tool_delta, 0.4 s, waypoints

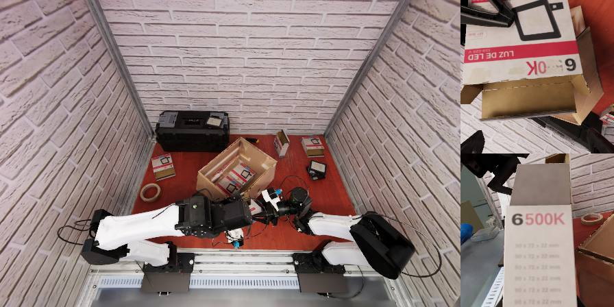R 93 699 272, -99 3 -12, -11 25 96, 37. L 4 612 268, 25 73 64, -85 48 -22, 92. Camera 893, 1 78 63, 100 -2 0

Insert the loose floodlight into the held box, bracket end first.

R500500500500500500498 L499502500499500501501
